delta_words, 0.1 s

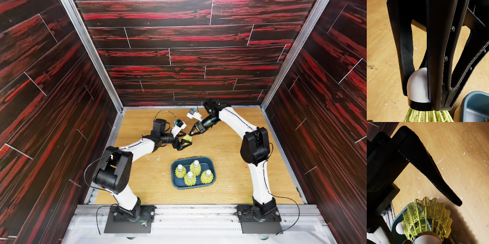R 34 701 485, -78 57 -25, 31 70 64, 25. L 5 722 466, 89 40 23, 36 -29 -89, 85. Camera 884, -2 77 63, 100 2 0

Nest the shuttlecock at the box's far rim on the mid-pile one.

R right 3 near 7 tipaway 1 tipright 4 close 6 L left 27 up 4 near 17 tipnear 2 cw 2 tipleft 1 open 1
